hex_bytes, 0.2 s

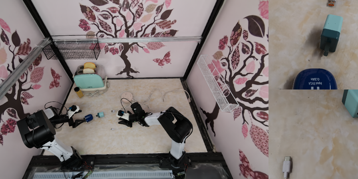R -113 801 372, -87 48 4, 4 0 100, 23. L -403 791 408, 71 54 45, 53 1 -85, 88. Camera 869, -1 77 64, 100 1 0

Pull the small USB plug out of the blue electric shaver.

7DD8A06E57F382780B5468317F678C800800800075
